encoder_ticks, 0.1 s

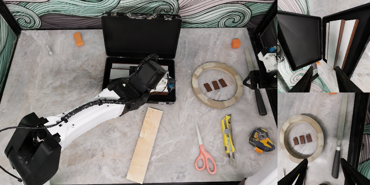R joints -25 115 89 -49 -18 -27, 418 -441 92, 36 17 -92, 11 -98 -14, 79. L joints -46 111 86 -25 -31 57, 408 1 156, 75 -5 -66, -66 2 -75, 53. Camera -1 7 840, 45 0 -89, 0 -100 0
1766,3356,3057,1488,1845,1737,79,1525,3314,3023,1764,1700,2701,53

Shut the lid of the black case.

1782,3314,3015,1576,1718,1711,80,1521,3228,2946,1735,1691,2695,54
